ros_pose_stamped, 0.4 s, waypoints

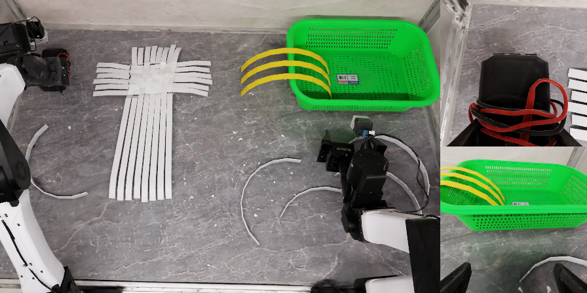R 370 -313 82, 92 -14 -36, -13 -99 7, 88. L 562 431 67, 54 6 -84, 8 -100 -2, 67. Camera 4 -2 859, 40 -1 -92, 0 -100 1
right_pose: {position: {x: 0.3703, y: -0.3133, z: 0.0819}, orientation: {x: 0.824, y: -0.035, z: 0.562, w: 0.063}}
right_gripper: {position: 0.0884}
left_pose: {position: {x: 0.5621, y: 0.4306, z: 0.0671}, orientation: {x: -0.958, y: -0.035, z: -0.285, w: 0.021}}
left_gripper: {position: 0.0665}

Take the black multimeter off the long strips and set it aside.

left_pose: {position: {x: 0.5900, y: 0.4442, z: 0.0300}, orientation: {x: -0.954, y: 0.012, z: -0.299, w: 0.002}}
left_gripper: {position: 0.0255}
